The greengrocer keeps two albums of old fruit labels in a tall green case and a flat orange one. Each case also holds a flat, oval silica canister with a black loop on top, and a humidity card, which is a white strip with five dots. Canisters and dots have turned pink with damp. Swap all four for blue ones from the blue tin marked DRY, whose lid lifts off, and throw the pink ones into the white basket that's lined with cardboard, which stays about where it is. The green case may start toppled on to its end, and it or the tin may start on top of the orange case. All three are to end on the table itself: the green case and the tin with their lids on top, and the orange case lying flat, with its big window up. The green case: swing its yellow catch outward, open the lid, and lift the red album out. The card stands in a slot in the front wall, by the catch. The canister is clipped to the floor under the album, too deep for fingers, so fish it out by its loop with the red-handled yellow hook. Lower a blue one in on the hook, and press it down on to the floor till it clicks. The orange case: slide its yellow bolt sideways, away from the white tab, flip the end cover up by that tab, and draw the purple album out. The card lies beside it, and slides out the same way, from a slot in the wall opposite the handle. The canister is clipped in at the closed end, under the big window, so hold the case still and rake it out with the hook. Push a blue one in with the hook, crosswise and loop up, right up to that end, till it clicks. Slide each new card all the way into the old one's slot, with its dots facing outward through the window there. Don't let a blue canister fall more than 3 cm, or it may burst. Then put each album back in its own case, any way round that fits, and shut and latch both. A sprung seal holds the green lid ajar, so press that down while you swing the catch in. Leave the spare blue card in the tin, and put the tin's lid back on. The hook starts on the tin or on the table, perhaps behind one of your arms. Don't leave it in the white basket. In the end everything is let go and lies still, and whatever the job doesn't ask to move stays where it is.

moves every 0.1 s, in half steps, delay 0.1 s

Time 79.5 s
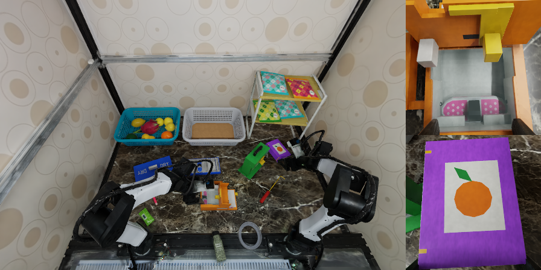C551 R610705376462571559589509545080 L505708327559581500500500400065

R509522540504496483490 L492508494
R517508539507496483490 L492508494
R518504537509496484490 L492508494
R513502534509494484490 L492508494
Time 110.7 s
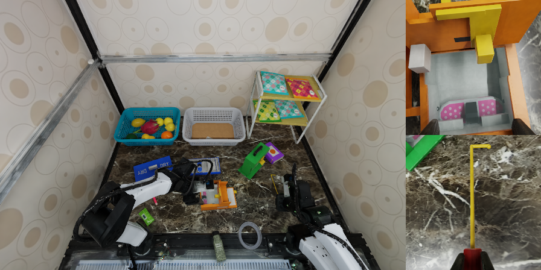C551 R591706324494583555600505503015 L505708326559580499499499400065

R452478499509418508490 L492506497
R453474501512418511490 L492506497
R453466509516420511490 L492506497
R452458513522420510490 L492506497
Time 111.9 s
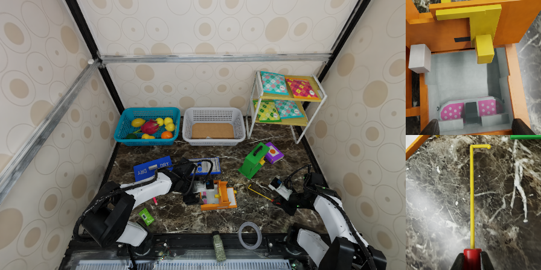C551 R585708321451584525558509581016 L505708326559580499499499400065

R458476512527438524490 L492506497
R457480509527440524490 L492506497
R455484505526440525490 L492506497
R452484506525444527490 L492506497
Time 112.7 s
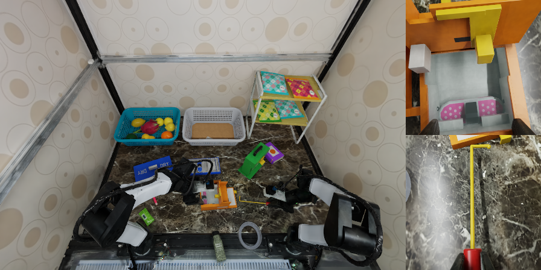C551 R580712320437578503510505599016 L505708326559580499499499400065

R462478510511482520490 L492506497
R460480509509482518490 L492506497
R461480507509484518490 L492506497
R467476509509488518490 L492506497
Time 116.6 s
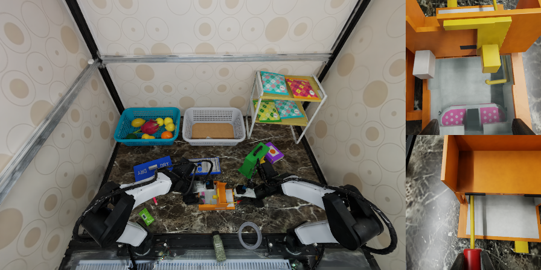C551 R546711321431572488487504599016 L505708326559581500499500400065

R484510513507504497490 L493506495
R488508514508504498490 L493506495
R494508513507502497490 L493506495
R496510512507502497490 L493506495
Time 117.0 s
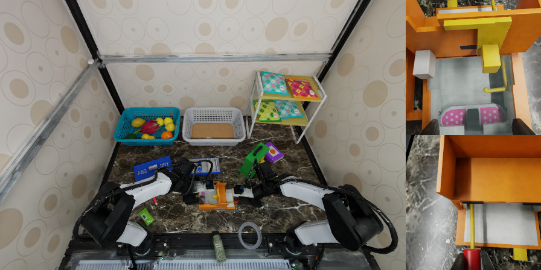C551 R544711321431572489488504599016 L505708326559581500499500400065

R499510512507502497490 L493506495
R499510512507502497490 L493506495
R499510512508502498490 L493506495
R499510512507502497490 L493506495
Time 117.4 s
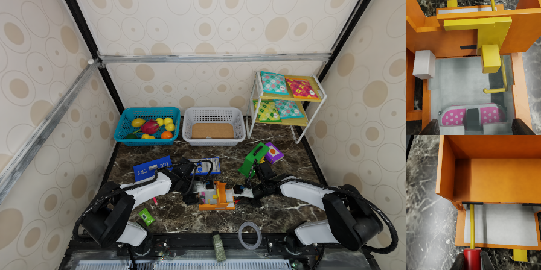C551 R544711321432572490488503599016 L505708326559581500499500400065

R499508509 L493506495
R500504507 L493506495
R499500504 L493506495
L493506495
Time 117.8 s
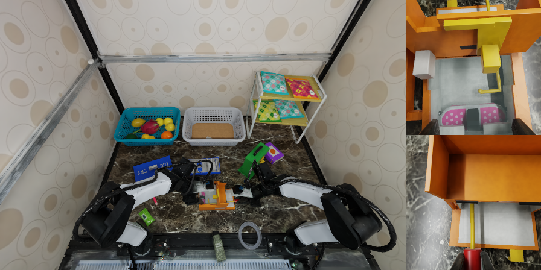C551 R544712322432573492489501599016 L505708326559581500499500400065

L493506495
L493506495
L493506495
R496500492499504502490 L493506495
R490500486501506503490 L493506495
R485498483501508503490 L493506495
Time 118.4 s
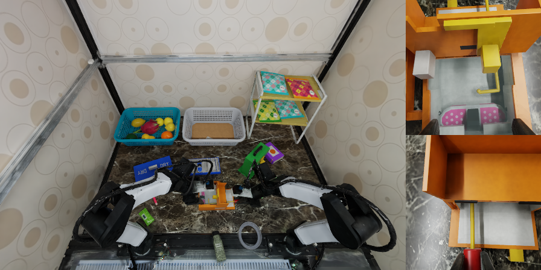C551 R544713322433573492490502599016 L505708326559581500499500400065

R481490489505512503490 L493506495
R483490496502508504490 L493506495
R490490500502506504490 L493506495
R486492503 L493506495
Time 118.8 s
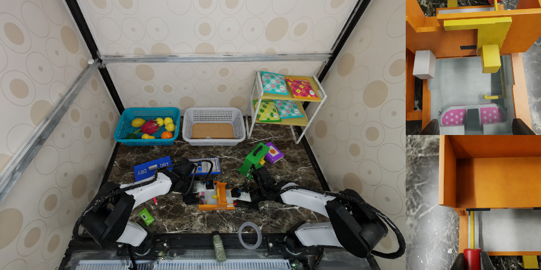C551 R542713319432573495494501600015 L505708326559581500499500400065

R479494502 L493506495
R471494504 L493506495
R468494504 L493506495
R478496504 L493506495
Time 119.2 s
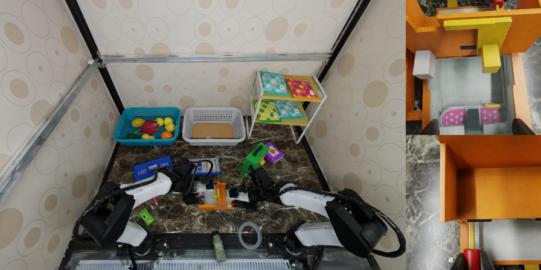C551 R539713319432573496495501600016 L505708326559581500499500400065

R487496505 L493506495
R494496505 L493506495
R494496505 L493506495
R494496505 L493506495
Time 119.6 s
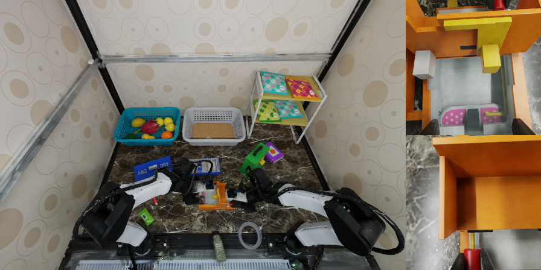C551 R538713319431573496495501600016 L505708326559581500499500400065

R495496507 L493506495
R496496519 L493506495
R494496533 L493506495
R495498543 L493506495
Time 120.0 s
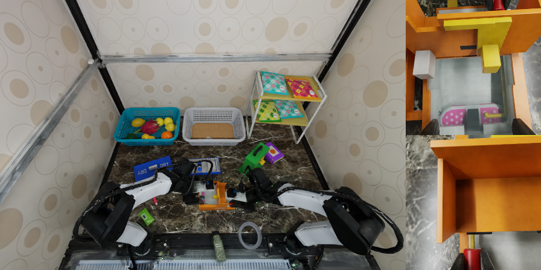C551 R537713319431573496495501600016 L505708326559581500499500400065

R500498546 L493506495
R502498533 L493506495
R505498518 L493506495
R504498505 L493506495
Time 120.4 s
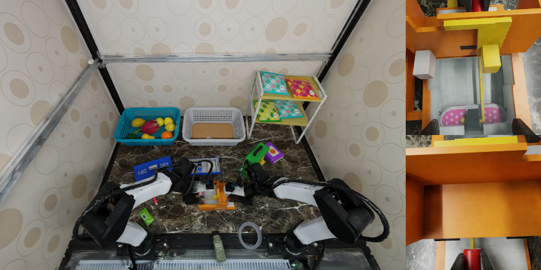C551 R536713325431572496496501600016 L505708326559581500499500400065

R503496502 L493506495
R525498503 L493506495
R548498504 L493506495
R565498501 L493506495
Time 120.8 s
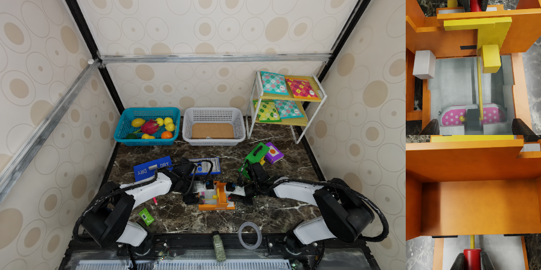C551 R537713326431572496495500600016 L505708326559581500499500400065

R570498497 L493506495
R571498488 L493506495
R568500479497492501490 L493506495
R568500476497490501490 L493506495
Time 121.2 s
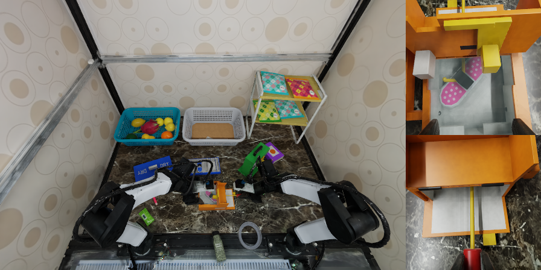C551 R548713329431573500499499600015 L505708326559581500499500400065

R567500473497490501490 L493506495
R567498473497490501490 L493506495
R566498475496490499490 L493506495
R564494478496488499490 L493506495
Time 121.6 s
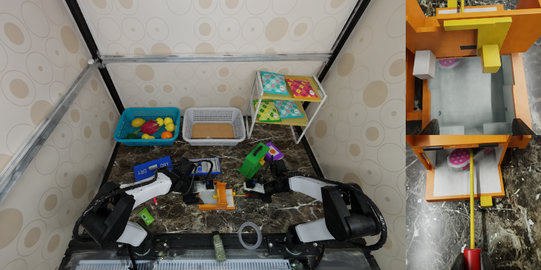C551 R559713330431572500499499600016 L505708326559581500499500400065

R559494478496488499490 L493506495
R539494476494488501490 L493506495
R528482473494490501490 L493506495
R527468475494490501490 L493506495
